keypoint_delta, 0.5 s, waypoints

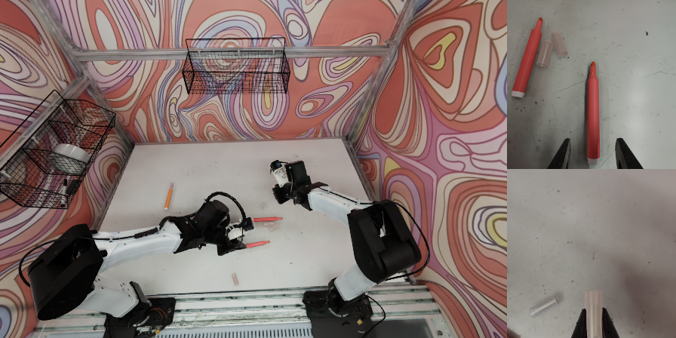R 89 711 473, -34 75 56, 85 0 53, 13. L -46 732 274, 65 75 12, 20 -1 -98, 35. Camera 792, -1 78 63, 100 1 0

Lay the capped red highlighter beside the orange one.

R500500500511500507489500493 L523538502497501505501501490
